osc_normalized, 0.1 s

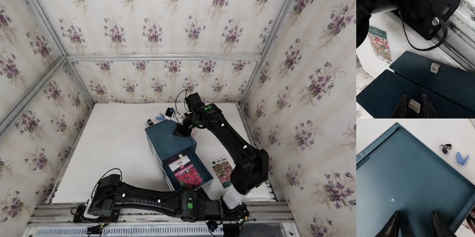R 321 -70 233, 21 58 -79, 94 -33 1, 40. L 51 -168 115, 49 -28 -83, -39 77 -50, 15. Camera -140 -69 866, 65 -1 -76, -1 -100 0

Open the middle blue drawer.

[0.000, 0.000, 0.000, 0.000, 0.000, 0.000, 0.08, -0.002, -0.003, 0.002, -0.007, 0.001, 0.003, 0.28]
